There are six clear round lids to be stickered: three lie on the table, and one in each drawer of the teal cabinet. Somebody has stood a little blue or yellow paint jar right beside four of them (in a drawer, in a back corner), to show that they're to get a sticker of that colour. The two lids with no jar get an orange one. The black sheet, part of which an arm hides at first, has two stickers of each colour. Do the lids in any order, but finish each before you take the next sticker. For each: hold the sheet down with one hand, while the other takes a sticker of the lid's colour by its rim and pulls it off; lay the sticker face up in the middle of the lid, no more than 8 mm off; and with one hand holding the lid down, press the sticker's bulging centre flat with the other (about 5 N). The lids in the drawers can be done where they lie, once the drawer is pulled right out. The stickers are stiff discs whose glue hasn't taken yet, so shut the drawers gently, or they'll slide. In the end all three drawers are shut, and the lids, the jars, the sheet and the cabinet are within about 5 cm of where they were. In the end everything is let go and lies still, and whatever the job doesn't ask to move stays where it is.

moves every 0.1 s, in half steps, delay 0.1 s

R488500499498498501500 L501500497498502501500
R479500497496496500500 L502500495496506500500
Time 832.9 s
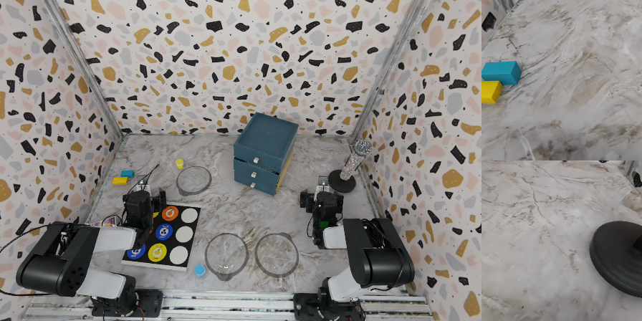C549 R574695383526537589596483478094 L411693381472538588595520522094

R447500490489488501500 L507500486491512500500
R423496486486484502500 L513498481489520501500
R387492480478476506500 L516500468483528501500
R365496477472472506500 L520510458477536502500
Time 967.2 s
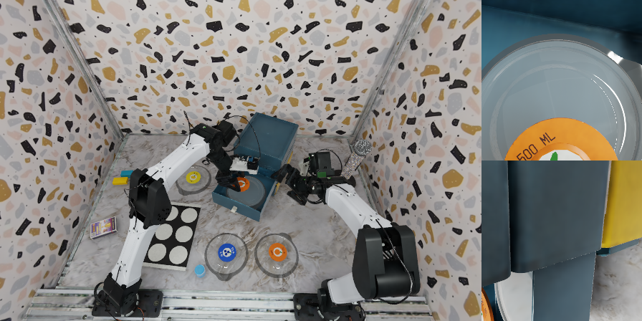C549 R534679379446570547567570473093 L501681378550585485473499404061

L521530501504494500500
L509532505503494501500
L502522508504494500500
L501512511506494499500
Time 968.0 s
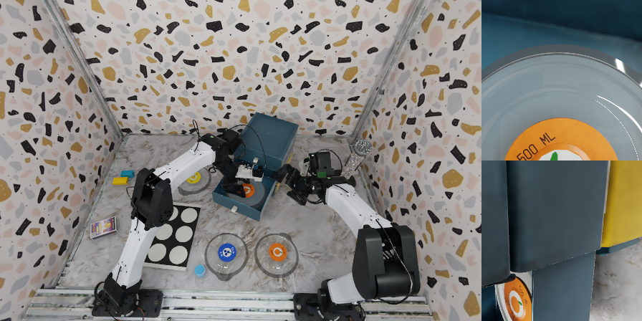C549 R534680379446570547566570473093 L506689378552585486473501404061

L493500499502496504500
L493500499502496504500
L493500499502496504500
L493500499502496504500
L493500499502496504500
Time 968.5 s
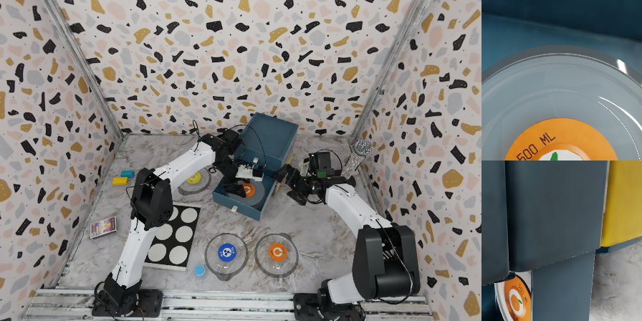C549 R534680379446570547566570473093 L506689378552584487473501404061

L493500499
L493500499
L494498501
L494498501
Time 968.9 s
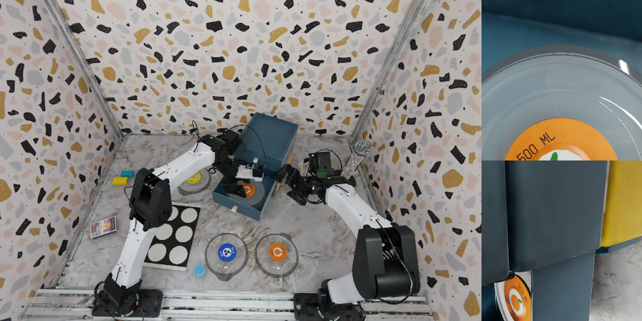C549 R534680379446570547566570473093 L506689378552585488474502403061

L496498500
L496498500
hold
hold
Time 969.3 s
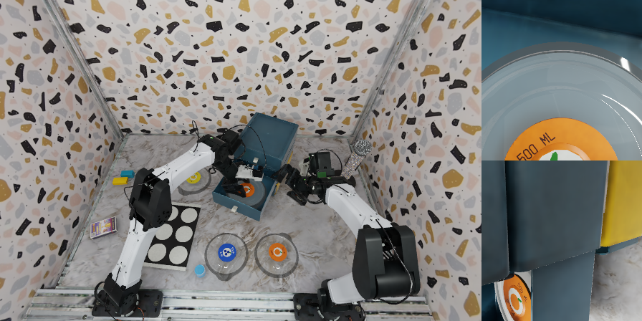C549 R534680379446570547566570472093 L505689378551585489475502403061

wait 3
L501498497500500500514
L501498497500500500512
L502500499500500500507
hold
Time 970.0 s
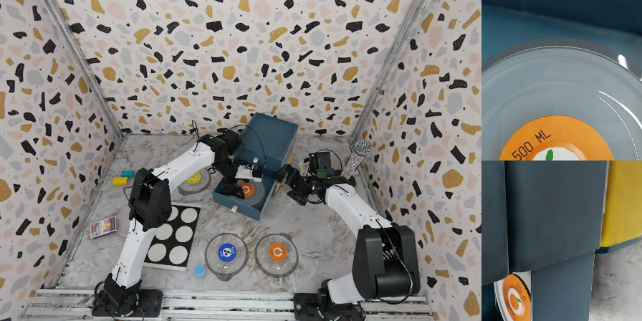C549 R534680379446570547566570472093 L505689378550586488475502403073

hold
L504498503
L506474504506500493500
L511448506510500489500
L511432506510502489500
L511418506512502488500
L512422507510502489500
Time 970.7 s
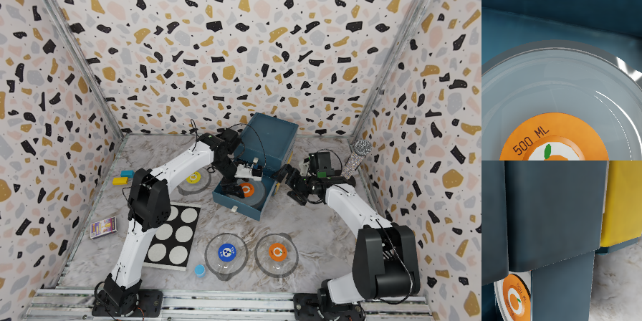C549 R534680379446570547566570472093 L505685378551585490475503403073

L507436506506502490500
L504452505503502492500
L503464505502502495500
R496510500497500495500 L504478505502502495460
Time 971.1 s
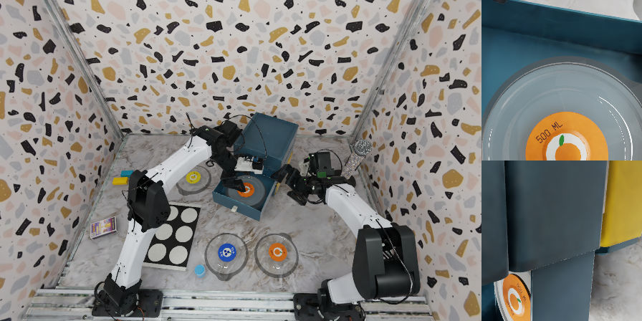C549 R534680379446570547566570472093 L505677378553585492475507403073

R491520500494500492500 L505490506500504496460
R486534502490502483500 L505502506500504496460
R478544501485504478500 L508504507500504496466
R476552505481506474500 L508514507500502496476
